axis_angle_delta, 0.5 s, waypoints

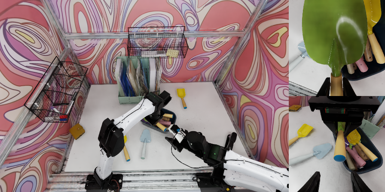R 198 -66 158, 63 61 -48, 73 -67 12, 51. L 291 14 144, 11 -5 -99, 68 -73 11, 19. Camera -102 69 872, 63 1 -78, -1 -100 -2

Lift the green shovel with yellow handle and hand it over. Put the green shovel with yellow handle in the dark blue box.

right position: 1.4 1.0 1.8; rotation: 0.78 -0.53 -0.33 6.2; gripper: 5.2
left position: 0.0 0.1 -0.7; rotation: 0.74 0.37 0.56 2.4; gripper: 0.5
